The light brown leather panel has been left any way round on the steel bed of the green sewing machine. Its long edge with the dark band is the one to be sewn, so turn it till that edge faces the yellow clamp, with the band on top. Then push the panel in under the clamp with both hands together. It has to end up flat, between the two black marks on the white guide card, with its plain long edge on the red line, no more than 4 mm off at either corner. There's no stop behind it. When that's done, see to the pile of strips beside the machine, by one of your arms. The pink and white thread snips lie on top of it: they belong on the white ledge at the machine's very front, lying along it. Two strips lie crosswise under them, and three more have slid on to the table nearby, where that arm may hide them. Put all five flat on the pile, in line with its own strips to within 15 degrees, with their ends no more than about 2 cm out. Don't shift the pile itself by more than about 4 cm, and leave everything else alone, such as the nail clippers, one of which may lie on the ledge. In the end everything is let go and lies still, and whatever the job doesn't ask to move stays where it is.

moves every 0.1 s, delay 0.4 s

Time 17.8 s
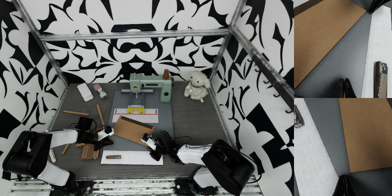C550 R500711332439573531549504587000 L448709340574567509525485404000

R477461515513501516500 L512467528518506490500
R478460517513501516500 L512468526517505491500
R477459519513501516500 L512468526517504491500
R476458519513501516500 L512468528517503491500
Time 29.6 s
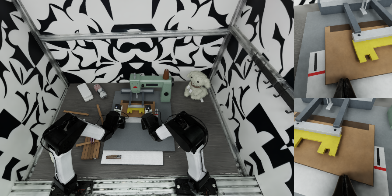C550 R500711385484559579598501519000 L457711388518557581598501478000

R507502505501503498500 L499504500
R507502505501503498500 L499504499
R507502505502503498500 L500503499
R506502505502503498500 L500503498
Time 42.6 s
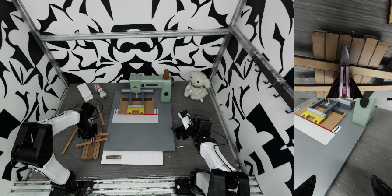C550 R546691360460559570587500549089 L417710350501600499598500521015

L519471492514517498500
L523478490512521499500
L525488489507525501500
L525495487503527502500
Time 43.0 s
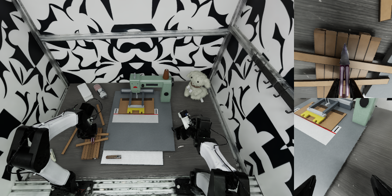C550 R546691360460559570587500549089 L419706349502600506598497519015

L525499486502527503500
L526500485502528503500
L527500484502528503500
L527498486503528503500
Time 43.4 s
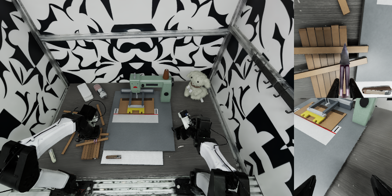C550 R546691360460559570587500549089 L426699346506599516600494501015

L526498487503528503500
L526499487503528503500
L526499488503528503500
L527499489503528503500
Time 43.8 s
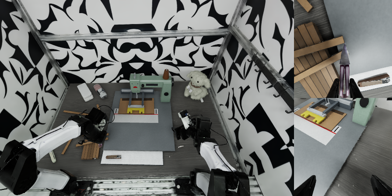C550 R546691360460559570587500549089 L437699340508599514595496470015

L528500490503528503500
L529499492503528503500
L531497494504528502500
L532495495504528501500
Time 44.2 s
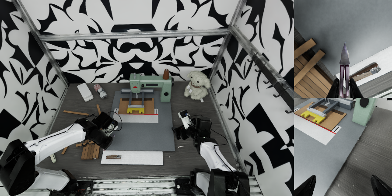C550 R546691360460559570587500549089 L445699335510599513585498447015

L533496495504528501500
L533496494504528501500
L533497493504529501500
L533497492504529501500
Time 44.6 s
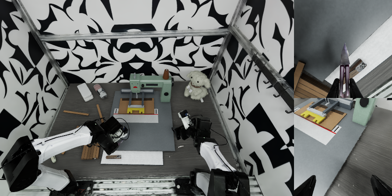C550 R546691360460559570587500549089 L453701329511599509566500425015

L533498493504529501500
L533498493503529501500
L529501494503528501500
L526503495503528502500
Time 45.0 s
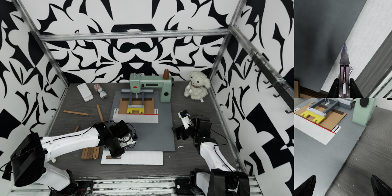C550 R546691360460559570587500549089 L464701324511599507539502408015

L519511497501520504500
L514516499499513506500
L510517501498506506500
L508512502499504504500
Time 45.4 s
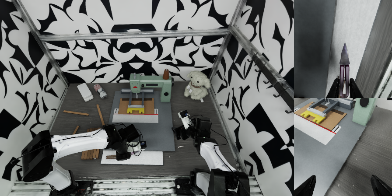C550 R546691360460559570587500549089 L472701321511599506515504401015

L506508503499503503500
L505506503499502503500
L504507503499502503500
L501508502499502503500
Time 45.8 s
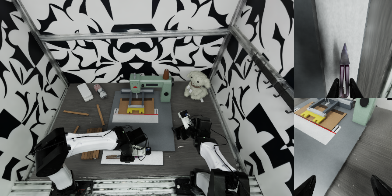C550 R546691360460559570587500549089 L477707319505600502500502400015

L500509502499502504500
L501508502499502504500
L501508502499502503500
L501504502
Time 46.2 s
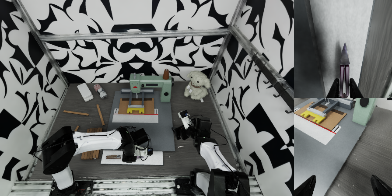C550 R546691360460559570587500549089 L478710320503600501499501400015

L501501502
L501500502
L501500502
L501500502
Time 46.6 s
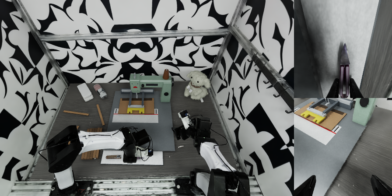C550 R546691360460559570587500549089 L478713319500600499499499400015

L501500502
hold
hold
hold
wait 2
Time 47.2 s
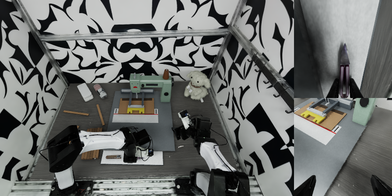C550 R546691360460559570587500549089 L478713320500600499498499400015

hold
hold
hold
L500500500500499500523
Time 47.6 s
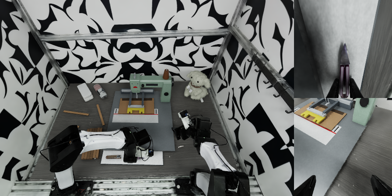C550 R546691360460559570587500549089 L478713320499600499497499400015

L500500500500499500523
L500500500500500500514
hold
hold
hold
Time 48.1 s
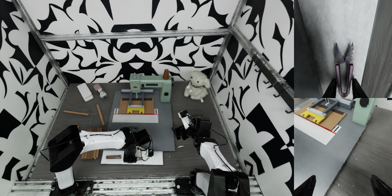C550 R546691360460559570587500549089 L478713320499600499497499400030

L500493500501500498500
L500486501502500496500
L495473503505499492500
L491460506507499488500
L478456512508499487500
L468460518509499489500
L460478520506499495513
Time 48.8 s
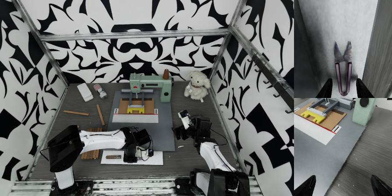C550 R546691360460559570587500549089 L478712320500600499497499400037

L457491519504500500513
L459499518503501502507
L458501517503502503509
L459498517503502502509
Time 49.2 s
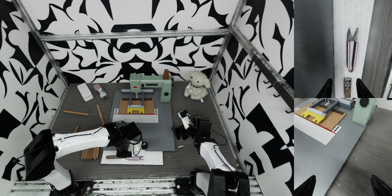C550 R546691360460559570587500549089 L472699324513599508501508400040

L460496518504503501505
L460497518504503501510
L460499517504503502509
L461499517503503502505
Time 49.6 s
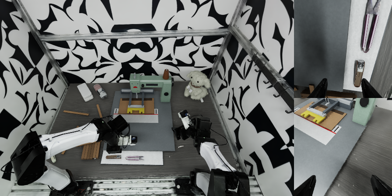C550 R546691360460559570587500549089 L459698331510599510505509401056

L461499517503503502509
L461499517503503502509
L462499516504503502505
L464499515504504502509
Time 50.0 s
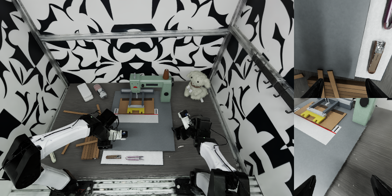C550 R546691360460559570587500549089 L446698339507599513507512401067

L468498514504504501509
L474498513504504501505
L480498512504504500500
L485498510504504500500
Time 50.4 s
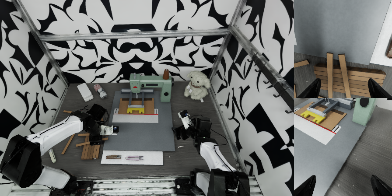C550 R546691360460559570587500549089 L433698345504599514509513401077

L488498510504503500505
L491498509504503499505
L493498509503502499500
L494498509503502499500
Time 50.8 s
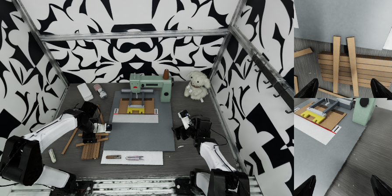C550 R546691360460559570587500549089 L423698349502599515509514401084

L495498509503501499500
L495497510503501499500
L496497510504501499500
L498497509504501499500
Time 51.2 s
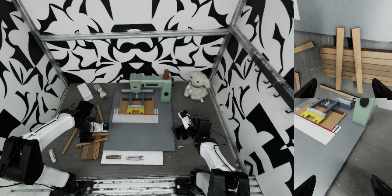C550 R546691360460559570587500549089 L420698350502599515508515401088

L501497507503501499500
L501498506503501499500
L501497506503501499500
L501497505503501499500
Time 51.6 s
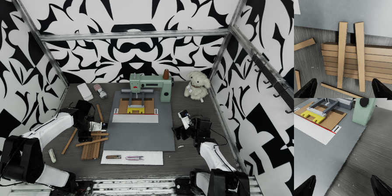C550 R546691360460559570587500549089 L417698351501599515508515401088

L501498504
L501498503
L501498502
L501498501
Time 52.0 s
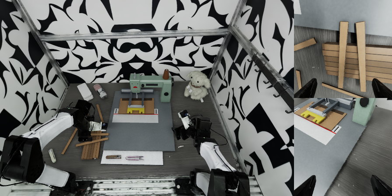C550 R546691360460559570587500549089 L417698352501599516507516402088

hold
hold
hold
hold
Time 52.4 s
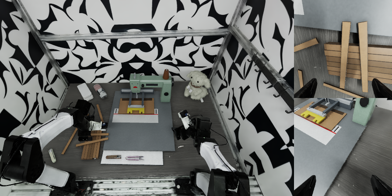C550 R546691360460559570587500549089 L417698353501598517507517402088

hold
L499507496497498499500
L497516493494496500500
L495524490491494500500
L495530487489494501500
L495531486488493501500
L496528487489495501500
L497524489490496501500
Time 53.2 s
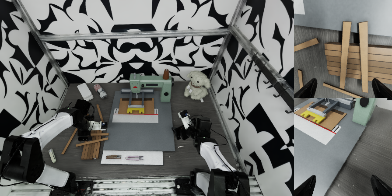C550 R546691360460559570587500549089 L417698353502599517508517402088

L498522490491497501500
L499519490491498501500
L499518491492498501500
L499518492492498501500
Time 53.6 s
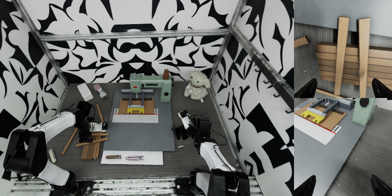C550 R546691360460559570587500549089 L416704352501599510512510401088

L499517493492498501500
L499514494493498501500
L500510495495498501500
L500506496497498500500
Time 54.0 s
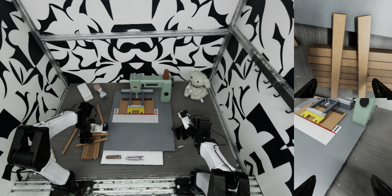C550 R546691360460559570587500549089 L416708351500600505512505401088

L500506496497498500500
L500506496497498501500
L499506496497498501500
L499505496497499501500
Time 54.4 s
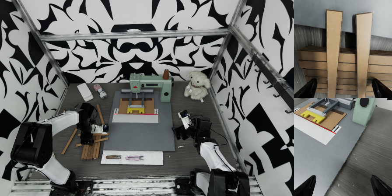C550 R546691360460559570587500549089 L415710350500600501512501401088

L499504496
L500502497
L500501498
L499501498
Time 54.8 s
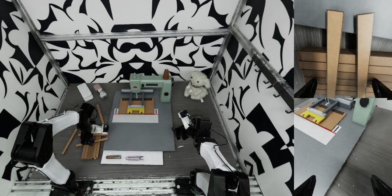C550 R546691360460559570587500549089 L416711350500600501514501401088

L499501498
L499501498
L499501498
L499501498
L499501498
L499501498
L499501498
L499501498
L499501498499500500495
L499501498499500500495
L499501498499500500492
L500501497499500500492
L500501497499500500492
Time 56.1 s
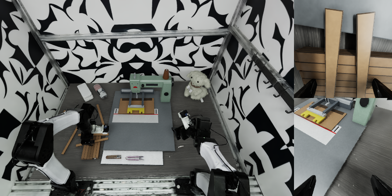C550 R546691360460559570587500549089 L415711350500600500514500401088

L500501497499500500492
L500501497499500500492
L500501497499500500492
L500501497499500500492
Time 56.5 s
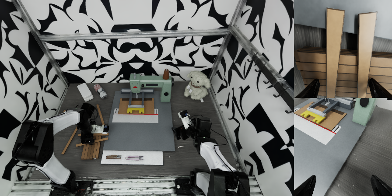C550 R546691360460559570587500549089 L415711350499600500514500401078

L500501497499500500492
L500501497499500500492
L500501497499500500492
L500501497499500500492
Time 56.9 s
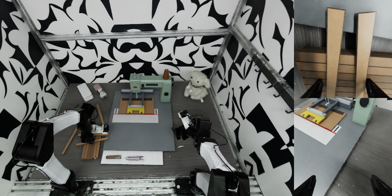C550 R546691360460559570587500549089 L415711350499600500514500401068

L500501497499501499492
L500501497499501499492
L500501497499501499492
L501501497499501499492
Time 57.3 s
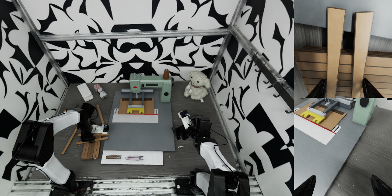C550 R546691360460559570587500549089 L415711350499600500515500401055

L501501498499501499492
L501501498499501499492
L501501498499501499492
L501501498499501499492
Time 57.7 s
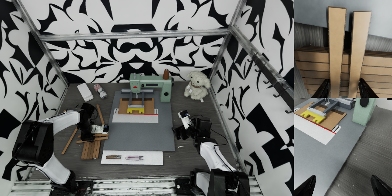C550 R546691360460559570587500549089 L415711350499600500515500401044

L501501498499501499492
L501501498499501499492
L501501498499500499495
L501501498499500499495
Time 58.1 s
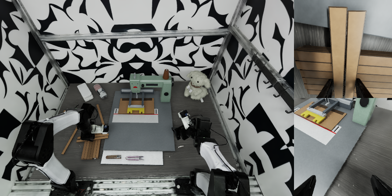C550 R546691360460559570587500549089 L415711350499600500515500401035

L501495498502500499506
L501488498505500499500
L501481499508500498500
L502473501511500498500
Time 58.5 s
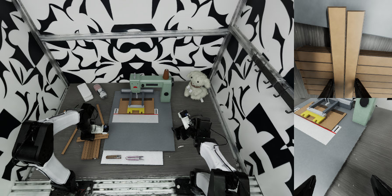C550 R546691360460559570587500549089 L415711350499600500514500401031

L502474510512491498500
L502478517512482498500
L502485518510464497500
L502487518509451496500
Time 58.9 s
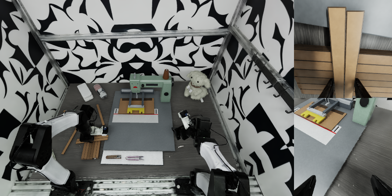C550 R546691360460559570587500549089 L415711346500600499514499401031

L502487518509441496500
L502487519509436495500
L502487519509434495500
L501487519508432495500
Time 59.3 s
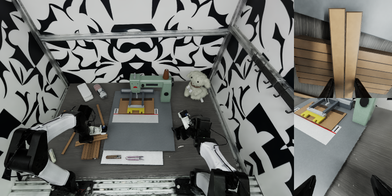C550 R546691360460559570587500549089 L415708345500600501526501403031

L501487519509441496500
L501487519509449497500
L505487517509463498500
L510488514509472499500
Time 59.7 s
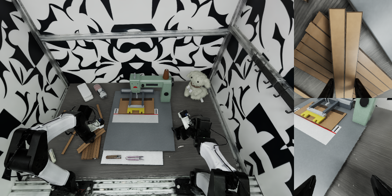C550 R546691360460559570587500549089 L416708345501600501578500437031

L517489508508477499500
L521489506508479499500
L519487507509481499500
L516489511509483499500
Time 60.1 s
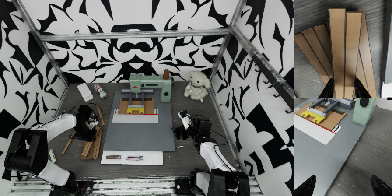C550 R546691360460559570587500549089 L416708344502600500598498478031

L513490513508485499500
L511492513508487500500
L509492515508490500500
L506495516507493501500
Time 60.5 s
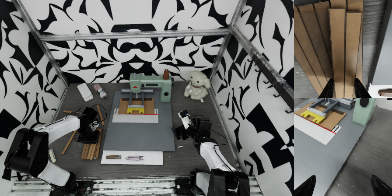C550 R546691360460559570587500549089 L421709341501600498600498492031

L504497517506495501500
L503500517504497501500
L504501518504498502500
L504498520506498501500
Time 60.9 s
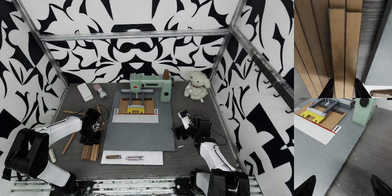C550 R546691360460559570587500549089 L424709339502600497600498503031

L504496520507498501500
L504496520508498501500
L504496520508498501500
L504496520508498501500
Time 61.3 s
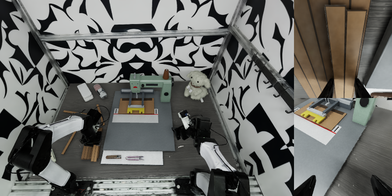C550 R546691360460559570587500549089 L424711338501600493600500506031

L504496520508499501500
L504497520508499500500
L504497519508499499500
L504497518508500499500
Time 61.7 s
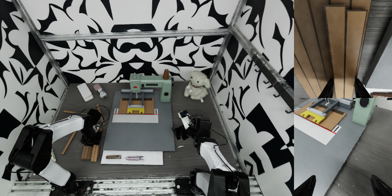C550 R546691360460559570587500549089 L424711338500600492600500506031

L504497518508500499500
L503497517507500499500
L500496508503500500500
L496498495
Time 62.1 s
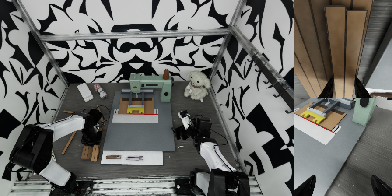C550 R546691360460559570587500549089 L425711338499600492600501507031

L495499489496500502500
L495500488495500502500
L495500489496500501500
L496500491497500501500
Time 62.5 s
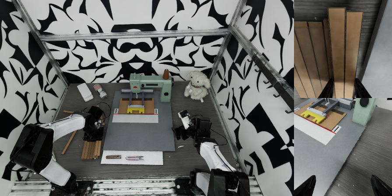C550 R546691360460559570587500549089 L427710346502600503600498507031

L498500494
L499500496
L499500497
hold
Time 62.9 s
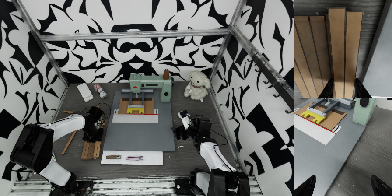C550 R546691360460559570587500549089 L426710344501600500600499507031

hold
hold
hold
hold
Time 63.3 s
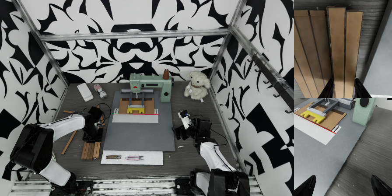C550 R546691360460559570587500549089 L426710343500600499600500507031

hold
hold
L501500501500500500514
L501500501500500500513
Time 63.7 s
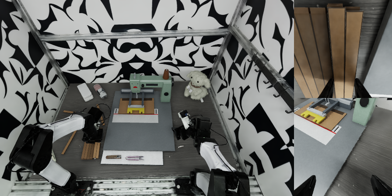C550 R546691360460559570587500549089 L426710343500600499600500507031

L500500501500500500508
hold
hold
hold
L500493501503500499500
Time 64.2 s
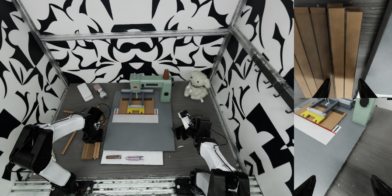C550 R546691360460559570587500549089 L426710343500600499600500507044

L500485501507500498500
L488476502512501497500
L477471501516503497500
L464479501512505500500
L459489502507509503500
L458498502502512506500
L457503499500514507500
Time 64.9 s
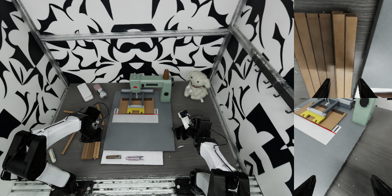C550 R546691360460559570587500549089 L424705343503600507600497507044

L457502498500515507500
L456501499501515507500
L471500500501513505500
L472500502502513505500
